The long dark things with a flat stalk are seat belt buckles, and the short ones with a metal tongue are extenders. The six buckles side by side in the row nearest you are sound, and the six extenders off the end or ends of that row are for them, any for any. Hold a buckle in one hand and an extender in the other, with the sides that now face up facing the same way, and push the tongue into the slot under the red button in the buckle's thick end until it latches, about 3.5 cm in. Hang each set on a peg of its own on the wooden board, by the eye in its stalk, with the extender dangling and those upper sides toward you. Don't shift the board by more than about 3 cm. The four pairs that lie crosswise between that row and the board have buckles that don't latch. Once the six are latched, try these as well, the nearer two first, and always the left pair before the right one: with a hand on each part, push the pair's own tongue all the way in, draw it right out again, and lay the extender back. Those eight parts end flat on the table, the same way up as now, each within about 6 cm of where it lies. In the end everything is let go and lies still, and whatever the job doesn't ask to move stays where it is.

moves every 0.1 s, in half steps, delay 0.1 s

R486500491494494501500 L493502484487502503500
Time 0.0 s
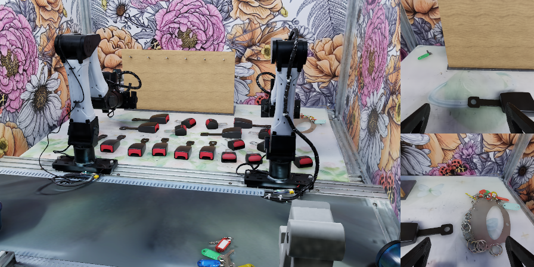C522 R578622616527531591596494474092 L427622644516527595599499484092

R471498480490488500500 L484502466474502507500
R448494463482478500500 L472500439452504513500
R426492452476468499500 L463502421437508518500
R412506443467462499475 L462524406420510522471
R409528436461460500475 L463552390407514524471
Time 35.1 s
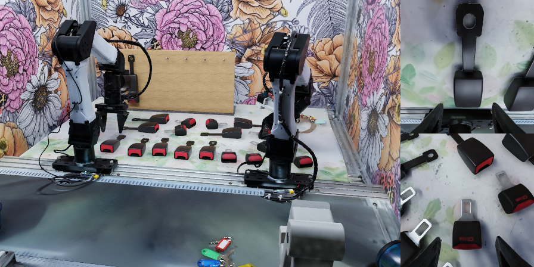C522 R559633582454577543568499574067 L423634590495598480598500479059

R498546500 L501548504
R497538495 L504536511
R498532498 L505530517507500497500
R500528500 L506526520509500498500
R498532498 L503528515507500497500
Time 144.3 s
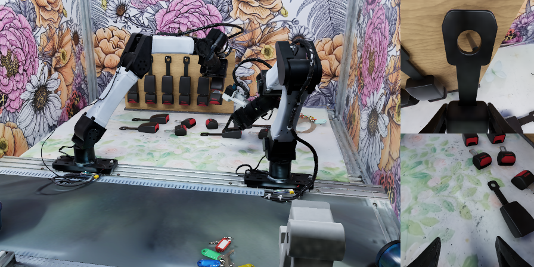C522 R527625582434564539549497587067 L522602658528558577594501465047

L509530506
L509530506
L509528504
L508520502
L504506501
hold
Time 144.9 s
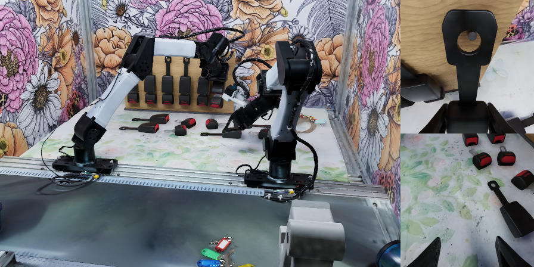C522 R527625582434564539549497587067 L523606658528559576593502464047

hold
hold
hold
L503498507
L505500515500498498490
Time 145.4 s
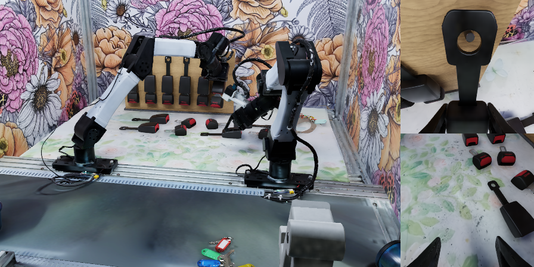C522 R527625582434564539549497587067 L523605659528559576593502464047

L507508524511498496490
L505518524520498494490
L509518537539498488490
L513512546555500483490
L510502541552502484490
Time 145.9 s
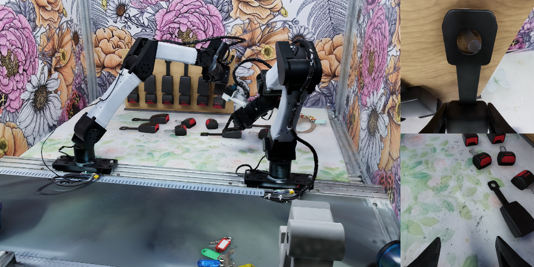C522 R527625582434564539549497587067 L525608664530547583594502466047

L507500536548502487490
L506498522532502494490
L505498513521502496490
L501500504511502498490
L500500500506502499490
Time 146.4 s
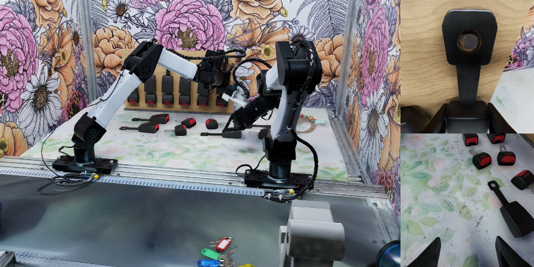C522 R527625582434564539549497587067 L527609669533526591594504465047

L500502498504502499514
L500502498504502499514
L500502498502502498513
L499514496
L497522495495500505500
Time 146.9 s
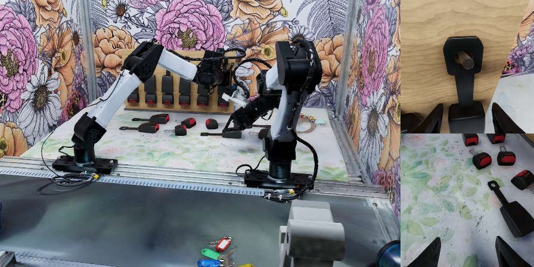C522 R527625582434564539549497587067 L528607670534521592594503465059

L497520495495500505500
L493514466494506507500
L487512434492514509500
L461506394491532514500
L447472371496548511500
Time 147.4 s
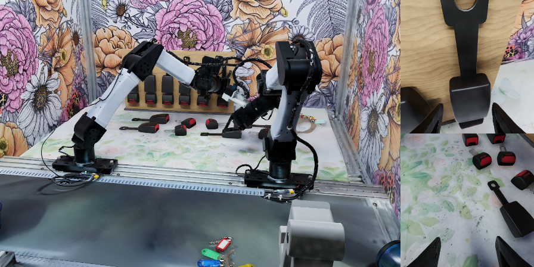C522 R527625582434564539549497587067 L524617664535530589592508461059

L415460389496564509500
L396464419498576508500
R480500518498496500500 L374490446496582511500
R462500535498492500500 L360516457492584517500
R429498567498486498500 L367530444490590520500
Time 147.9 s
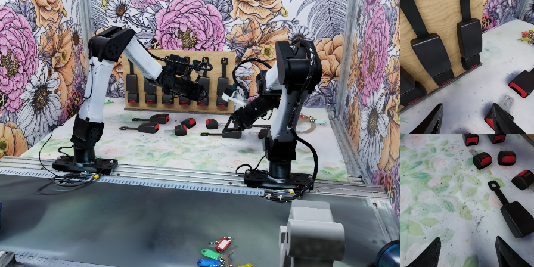C522 R525625582433564537548499588067 L498618646560543568571512430059

R409490596503484496500 L377538424487598524500
R397484614507482497500 L376546409484602527500
R396484618509484498500 L367556401480604529500
R397488616507484497500 L362558396476604528500
R396492609505484495500 L360554396475604523500
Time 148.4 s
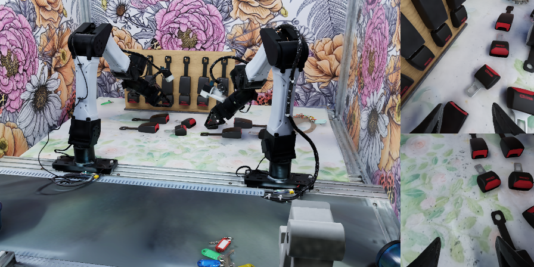C522 R506626598430567525534501594067 L466625641574559531528516405059

R395506605503482495500 L380564390469592520500
R397520595499482494500 L396564381464580517500
R417534575495484493500 L438536395468558508500
R433540556495484493500 L475510415473538501500
R464528525497490493500 L494496438478522498500
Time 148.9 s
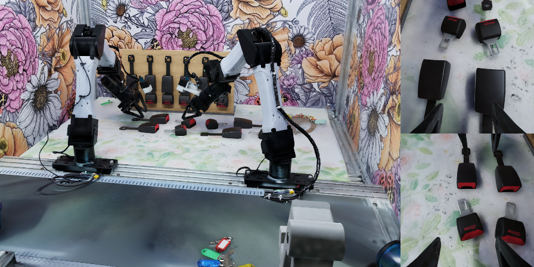C522 R486628620428567518523499597067 L444634634571570496483511402059

R484516509499492496500 L499496455480510498500
R495508497499494496500 L499498463480504498500
R494504499 L501500467478502499500
R494504501 L502500470480500500500
R493504503 L501500474482500498500
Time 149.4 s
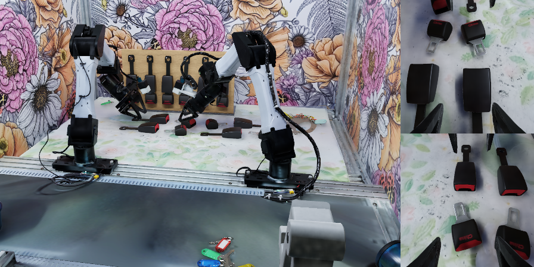C522 R483631621429568515521500598067 L443634630571570490476510403059

R494506501 L500498480486498499500
R496508499 L501498484488500498500
R498506498 L502498492492498498500
L503498496
L502496500
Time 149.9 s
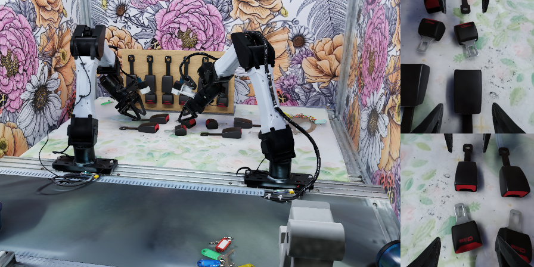C522 R482631621429569514519500598067 L443634627570569484476502403059

L502496502
L502496502
L504496503
L502498502
hold
R500520500 L502518502
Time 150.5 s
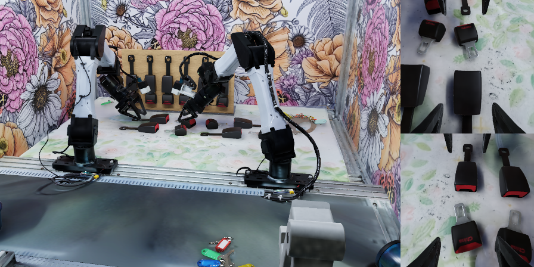C522 R482631622429569514519499598067 L443634627571569484476502403059

R500538500 L502536500
R500550500 L502548500
R501544496 L500544498
R501540494 L502540500
R501532496 L502534500
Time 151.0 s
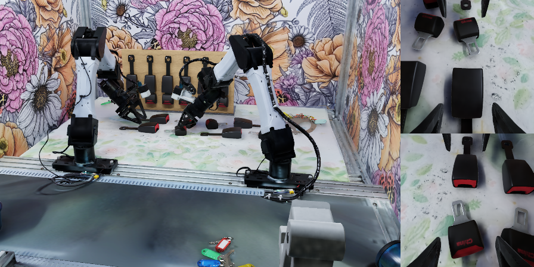C522 R482636622429569514519500598067 L443638627571569484477501403059

R501532496 L502536498
R501534494 L503536496500502500500
R502534492 L502534498
R502530492 L503530496
R504530493 L503530495
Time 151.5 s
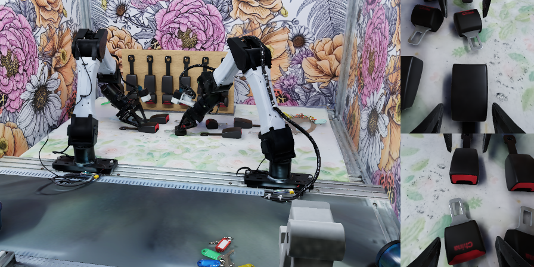C522 R482640622429569514519499598067 L443642627571569485477502403059

R503528495498500500500 L503528495
R504522493 L503522495
R504518493 L503518495
R504512493 L503514495
R504510493 L503514495
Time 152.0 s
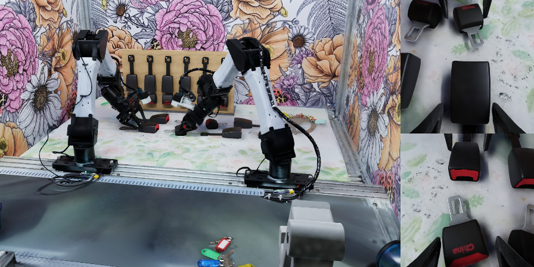C522 R482643622429569514519499598067 L443644627571569485477502403059

R504510493 L504514493
R504510493 L504512493
R504510493 L503508496
R503506496
hold
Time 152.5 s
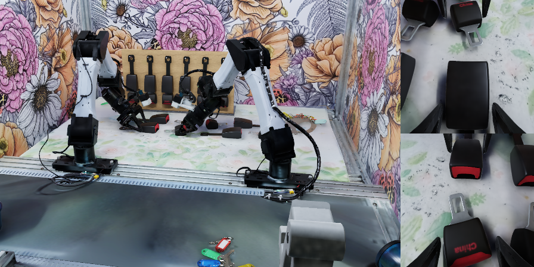C522 R482644622429569514519499598067 L444646627571569484477502403059

hold
hold
R500500500500500500460 L498498500500502502460
R500500500498500500460 L498498500500502502460
R500500500498500500460 L498498500500502500460
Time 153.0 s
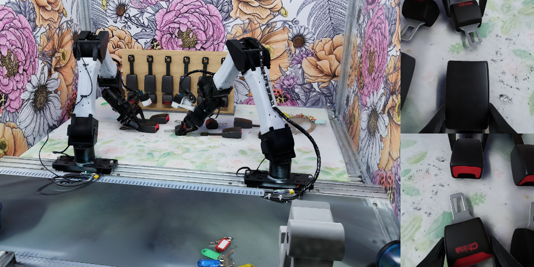C522 R482644621429569514519499598054 L444646627571569484476502403047

R500500500498500500460 L498498500500502500460
R500500500498500500460 L498500500500500502460
R486498497500520500490
R474496497500538500490
R476496495500536500490
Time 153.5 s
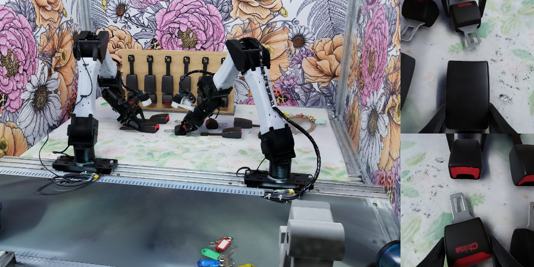C522 R481644622429569516522499598054 L444646627571568484476502403047

R487496495498526498490
R500498500498518498490
R510498502498512498490
R510498500498510498490
R510498500499508496490
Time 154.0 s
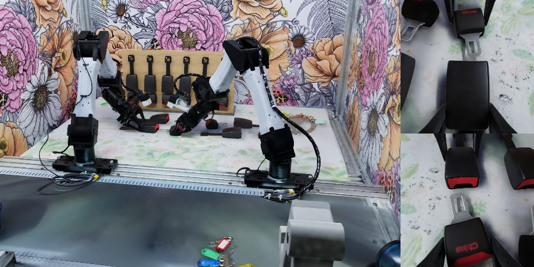C522 R478644621430568524532499595054 L444646627571568484476502403047

R510498500499508496490
R509498498499504496490
R507498497
R505498497
hold
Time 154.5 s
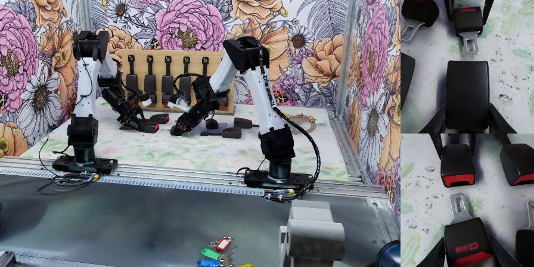C522 R479644621433569526535499594054 L444646627571568484476502403047

hold
hold
hold
hold
R498496500500512502490
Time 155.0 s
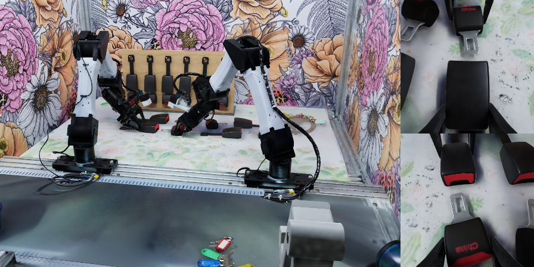C522 R479644621433570526535499594054 L444646627571569484476502403047

R496494497498526500490
R498494502498526500490
R493496505500518500490
R494496509502510502490
R494496509504506503490
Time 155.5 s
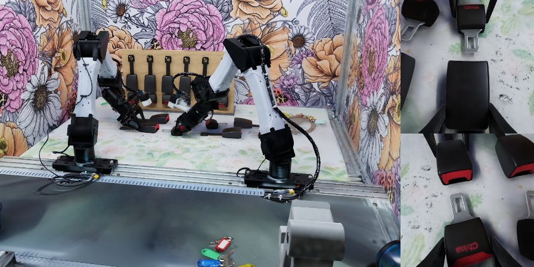C522 R480644619437571530544500590054 L444646627571569484476502403047

R494496509504504503490
R494496509504504503490
R494496509
R494496509
R494496507
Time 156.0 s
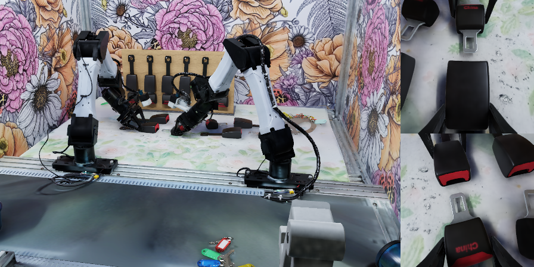C522 R480644620438571532546501589054 L444646627571569484476502403047

R495496505
R495496505
R493496503
R495496503
R495496503
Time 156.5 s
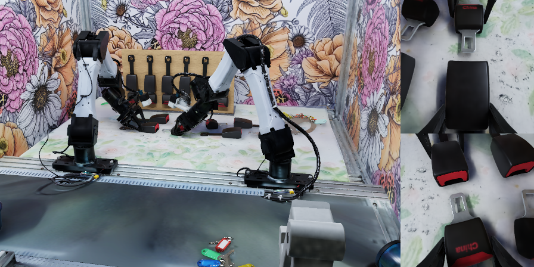C522 R480644620438571533547500588054 L444646627571569484476502403047

R495498503
R496498501
R496500501
hold
hold
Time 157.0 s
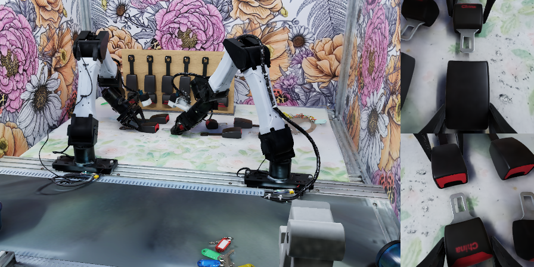C522 R480643621437570533547499588054 L444646627571569484476502403047

R496506497
R495512497
R484512501
R475512501
R469508502
R467508503
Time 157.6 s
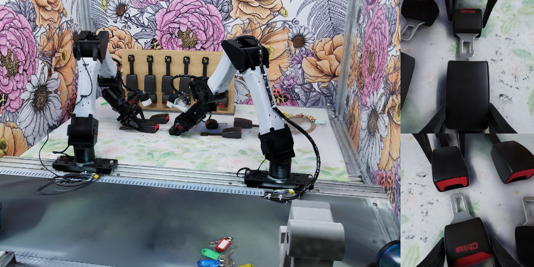C522 R477644621436569534545498589054 L444646627571569484476502403047

R471506504
R476504507496502497490
R478502508496504497490
R478498508496504497490
R474490505 L504494499500502498490
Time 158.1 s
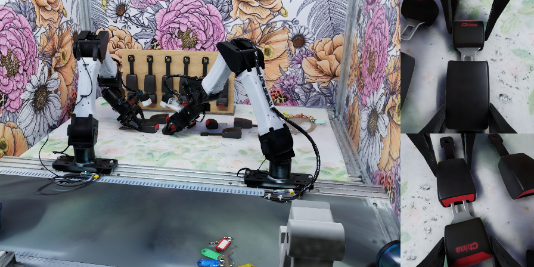C522 R471644622434568533544499590054 L444646627571569484476502403047

R474480505500502500490 L509488498499502496490
R474472505502500502490 L511482494499502494490
R471464504503498507490 L515476495498502491490
R472466507505498507490 L517478495500502492490
R474466509505498507490 L519478498500502490490
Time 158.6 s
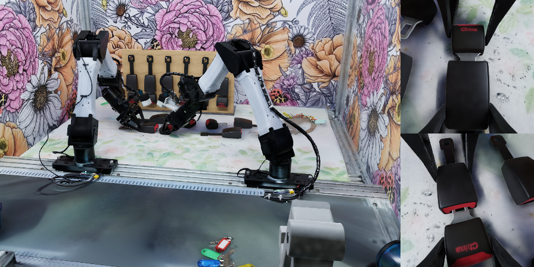C522 R469644622435569532544500590054 L443646626570570483476500403047

R475466511507498507490 L518478502502502488490
R479466512507498507490 L518478504502502488490
R479466512507498507490 L518478504502502488490
R479466512507498507490 L518478504502500488490
R480468510507498507490 L518480504502500488490
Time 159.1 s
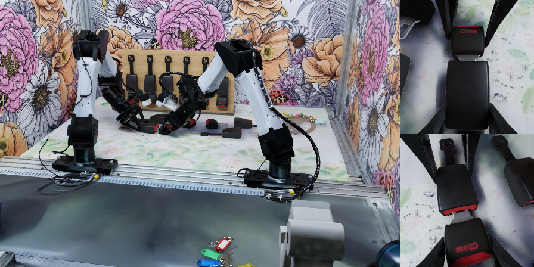C522 R468644622436570531544500590054 L443646625569570482476499403047

R482470510509498508490 L518482504502500488490
R482472510509498508490 L518484502502500490490
R484474509507498507490 L516486501502500490490
R486478507507498507490 L512490502502500492490
R487478505507498506490 L512490502502500492490
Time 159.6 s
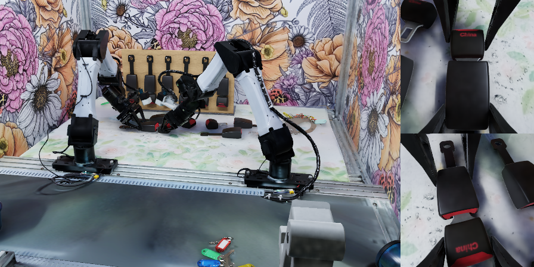C522 R467643623436570532545500590054 L444645626570569482476500403047

R487480505507498506490 L512492500502500492490
R487480505507498506490 L512492500502500492490
R487480505507498506490 L510492500500500492490
R487480505507498506490 L510492500499500494490
R487482503505496505490 L511492498499500494490
R487482503505496505490 L511492498499500494490
R487482503505496505490 L511492498499500494490
R487482503505496505490 L511494498497500493490
R487482503505496507490 L511494496497500493490
R487482502505496507490 L511494496497500493490
R487482502505496507490 L511494496497500493490
R487482502505496507490 L509494496497500493490
R487484502505496505490 L511494496497500493490
R487484502505496507490 L511494496497500493490
R498490500504498503490 L507496497499500496490
R508496500502500500490 L502498500
R517504497498502498490 L497500504500500500490
R527510497497504495490 L493502505502498502490
R536516495495504493490 L489504506
R546524493494506491490 L484508507503498505490
R544524493494506491490 L484508507503498505490
R545524491492506490490 L484508507503498507490
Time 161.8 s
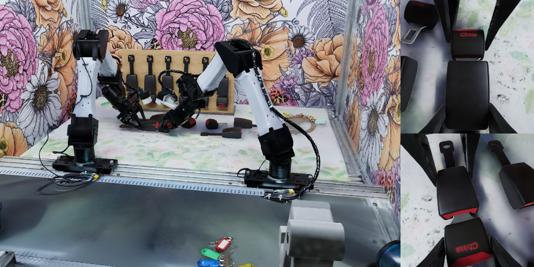C522 R467642624436569533545500589053 L444644627570569484476502403047

R543524490492506490490 L485508505501498506490
R543524490492506490490 L483508505501498506490
R543524490492506490490 L483508505501498506490
R543524490492506490490 L483508505501498506490
R538522485492504488490 L485508505501498506490
R537522487490504488490 L485508505501498506490
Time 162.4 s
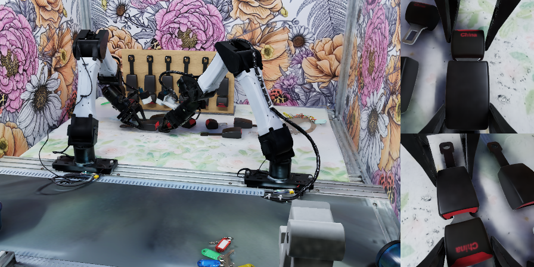C522 R468642623435568534545499589053 L444644627571569484476502403047

R533524488490504488490 L485510505503500507490
R527524489490504490490 L485510505502500509490
R518524491492502490490 L487510505503500507490
R512520492493502493490 L489508504
R509518494495502493490 L493504503
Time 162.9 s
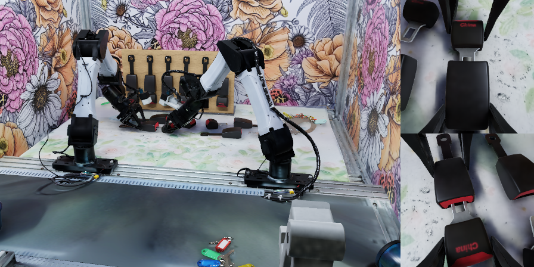C522 R471643623437571533546500589053 L443645627569570484476502403047

R507514495497502495490 L497502504
R505512497
R505512497
R503510496
R503510496
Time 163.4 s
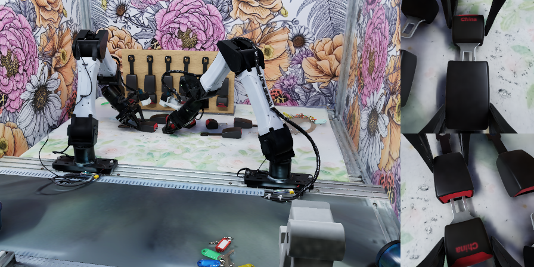C522 R472643622438572533547500588053 L442645627568572485475503403047

R503510496
R503510496
R503510496
R503510496
R503510496
R501508496
R501508496
R501508496
R501508496
R518500491500498502490 L509496496497500495490
R533490488501496504490 L516492491495502493490
R543484488503480507490 L518500491495502493490
R549482492503466507490 L514510491495502495490
R541482498503450507490 L508514489
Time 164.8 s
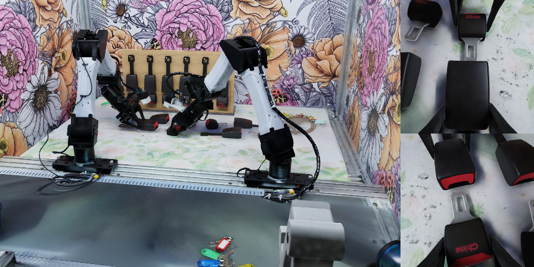C522 R476644621438572532546499589053 L443644628570570485476504403047

R536484495503440507490 L506516489
R516492493503452507490 L506514491
R493500493502464509490 L506512491
R479498492504476511490 L504514491
R477498493500484510490 L504514491
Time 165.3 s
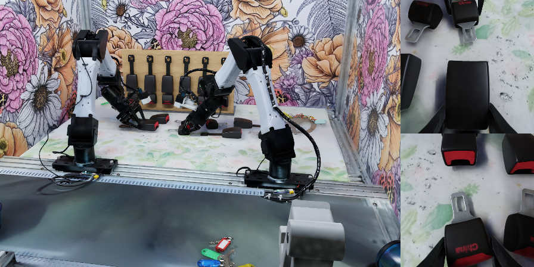C522 R486644622433572518525499597053 L443644628571568485477503403047

R480498496500488510514 L504512493498502502520
R480498498500490508513 L502510492498502502519
R482498498500492508512 L502506492500502502518
R482492500500492508500 L499510494
R481486504502492509500 L497510493499502506500
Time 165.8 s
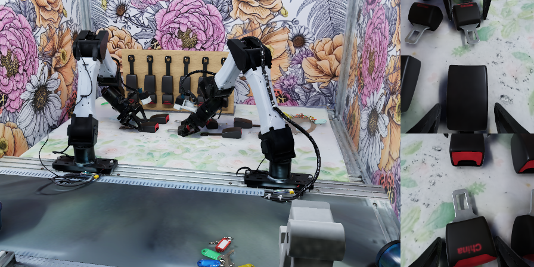C522 R485646620432572515521500598065 L444645627572567484477503403065

R482484507504494509500 L495508497
R487456505503498507500 L494478499
R493432503 L492446498
R516390501502504500500 L515400495499498504500
R542352496504506501500 L538360494
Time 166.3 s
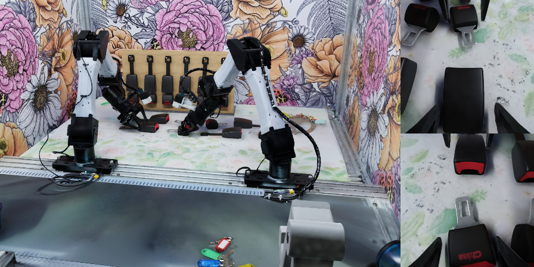C522 R483643621430570512519502598065 L445643626572567483476501403065

R594368489504508499500 L591378484504494501500
R640406486504510499500 L630420472500492500500
R676464479499512496500 L654466464494488499500
R685506463493512493500 L663490474493484496500
R675514454493506493500 L663488491497480495500
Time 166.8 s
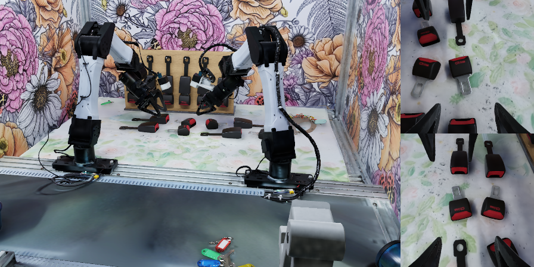C522 R504625621431570519526499597065 L466629619570568480472501404065

R665502452499502496500 L665480503504476493500
R662492456503502496500 L667482510507476493500
R663492452501502496500 L669486512507476493500
R660504449499500496500 L672500517507474493500
R656514446498498498500 L673504521508474491500
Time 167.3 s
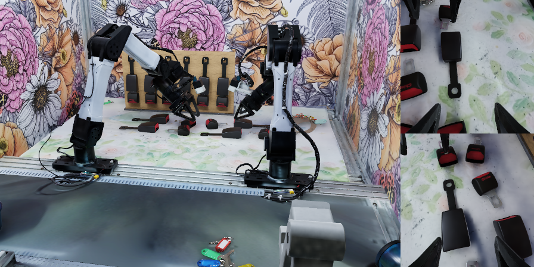C522 R540628617435572524534500594065 L499630610571567479474497403065

R626520454498496498500 L650506527510476492500
R600528461496496499500 L626506532510476490500
R548524465494494501500 L579492541512478490500
R516512473494492501500 L546482544512482490500
R499500477493494503500 L527472546514484491500
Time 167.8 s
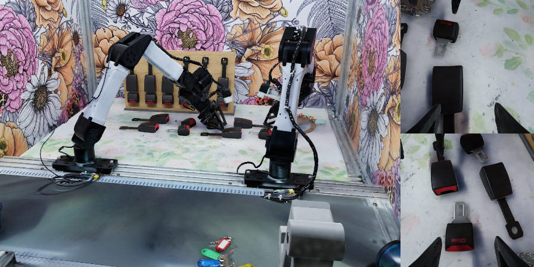C522 R564632613437573527536496593065 L522637605572567481479495402065

R498498481493498503500 L523468546514488491500
R498500481491500502500 L520470541514490491500
R498502481491500502500 L521472539512490490500
R497502483491500502500 L516478534510492492500
R498502487493502503500 L509486524507494495500
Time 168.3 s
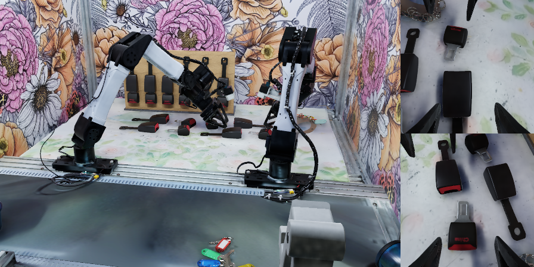C522 R563631612436573526534496594065 L524635608573566486482499402065

R499502494 L503494515505496497500
R499502496 L498500508
L498502502
L496504499
L496504497
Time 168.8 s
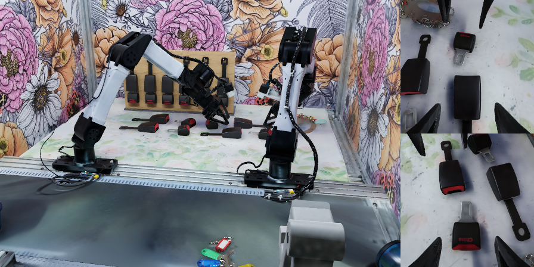C522 R563631611436573524533499594065 L525633611576565491485503401065

L497504495
L497506495
L497504495
L497504495
L497504495
L497504495
